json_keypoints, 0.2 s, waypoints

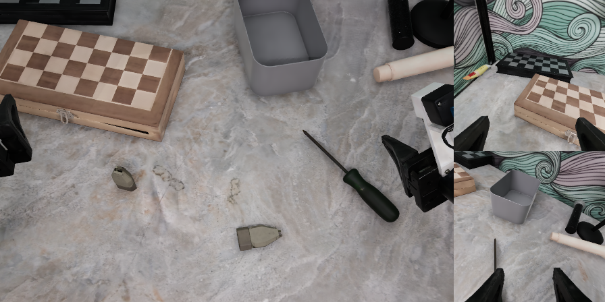R 319 -241 146, 85 29 -44, 43 -87 25, 53. L 363 315 131, 98 14 -13, 14 -99 6, 93. Camera 56 2 630, 44 -3 -90, -2 -100 2
{"right": {"points": [216.8, -276.3, 198.3, 303.2, -209.5, 136.8, 334.3, -272.8, 154.7]}, "left": {"points": [245.3, 298.4, 146.7, 371.3, 259.1, 134.9, 355.0, 370.5, 128.1]}}

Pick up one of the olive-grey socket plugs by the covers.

{"right": {"points": [202.3, -215.8, 206.5, 209.7, -149.6, 100.4, 276.1, -174.3, 114.1]}}
